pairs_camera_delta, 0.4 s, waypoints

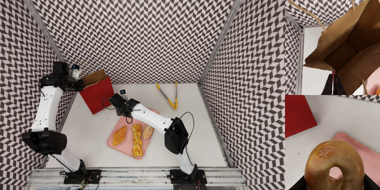R -107 84 844, -11 2 99, 98 -19 11, 76. L -379 -54 798, 2 1 100, 100 7 -2, 2. Camera 878, -2 -63 -78

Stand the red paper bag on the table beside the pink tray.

R: position x=-28 y=-28 z=-73 rotation rx=+13.5 ry=-16.0 rz=-10.0 grip=-4 | L: position x=-8 y=+28 z=-21 rotation rx=-0.1 ry=+14.5 rz=+15.9 grip=-1
